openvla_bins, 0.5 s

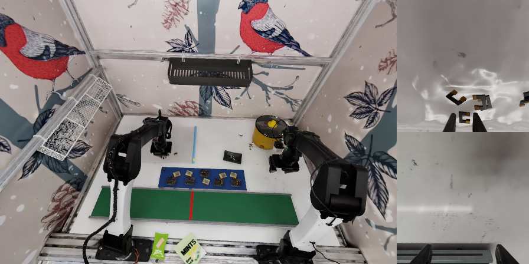R 379 183 815, -1 66 75, 100 4 -2, 64. L -188 131 931, -1 65 76, 100 0 1, 19. Camera 809, 1 -66 -75

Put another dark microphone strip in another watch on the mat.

128 128 128 128 128 128 177 128 129 128 128 128 128 54
